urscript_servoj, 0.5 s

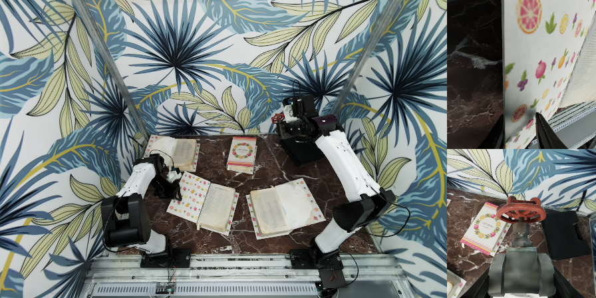R joints 18 95 111 -61 7 1, 424 -193 335, 70 9 -71, 21 -98 7, 58. L joints 8 84 60 -73 19 19, 220 282 103, -9 -34 -94, -16 -92 35, 34. Camera -140 45 879, 64 3 -77, 1 -100 -3
servoj([0.3116, 1.6559, 1.9420, -1.0647, 0.1243, 0.0185]) # right
rq_move(95) # right
servoj([0.1407, 1.4707, 1.0530, -1.2696, 0.3246, 0.3352]) # left
rq_move(162) # left

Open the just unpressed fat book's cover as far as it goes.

rq_move(207) # right
servoj([0.3372, 1.5802, 1.0491, -1.2480, 0.5719, 0.6105]) # left
rq_move(142) # left
